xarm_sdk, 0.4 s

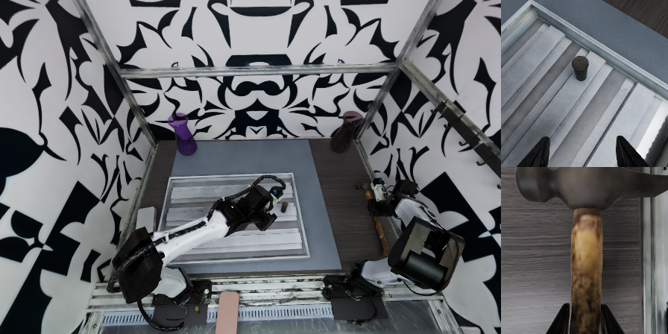R 280 -463 59, 41 -11 -91, -3 -99 10, 25. L 235 -9 139, 38 -51 -77, -80 -60 -1, 56. Camera -101 72 880, 60 -2 -80, -3 -100 0
right.set_servo_cartesian([280.2, -463.4, 58.7, 173.6, -24.4, 0.9])
right.set_gripper_position(234)
left.set_servo_cartesian([235.3, -9.0, 139.2, -179.6, -39.6, -53.5])
left.set_gripper_position(517)

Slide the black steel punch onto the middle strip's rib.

right.set_servo_cartesian([269.6, -462.0, 25.0, 176.6, -22.4, -4.5])
right.set_gripper_position(0)
left.set_servo_cartesian([235.5, -9.2, 139.3, -179.6, -39.7, -53.5])
left.set_gripper_position(524)
